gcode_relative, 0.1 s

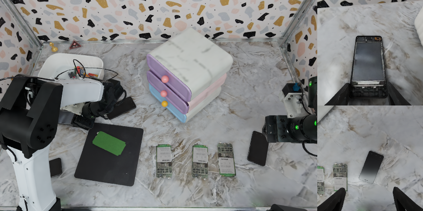R 238 -329 158, 33 -1 -94, 0 -100 1, 72. L 339 323 16, 7 76 -64, 100 -10 -1, 56. Camera 7 -5 697, 50 3 -87, 3 -100 -2

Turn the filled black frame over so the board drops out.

T1 G91 G1 X0.0 Y0.0 Z0.0 A0.0 B0.0 C0.0 S71.6
T2 G91 G1 X0.0 Y0.0 Z0.0 A0.0 B0.1 C0.2 S15.5
